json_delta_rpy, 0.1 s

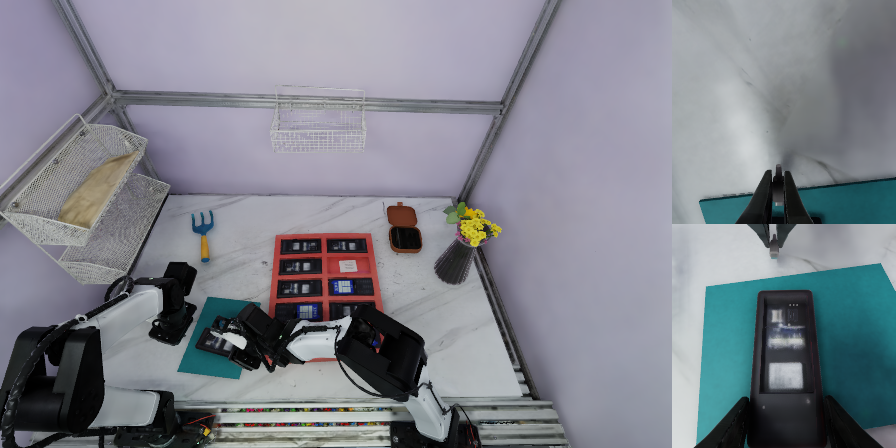R 186 183 23, 14 67 -73, 98 -22 -1, 55. L 211 349 34, 2 26 -96, 98 -21 -4, 9. Camera -98 -54 862, 65 0 -76, 3 -100 3

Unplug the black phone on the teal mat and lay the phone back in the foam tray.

{"right": {"grip": 0.43}, "left": {"position": {"x": 0.6, "y": 0.1, "z": 0.4}, "rotation": {"roll": 0.2, "pitch": -0.1, "yaw": -0.1}, "grip": 0.00}}
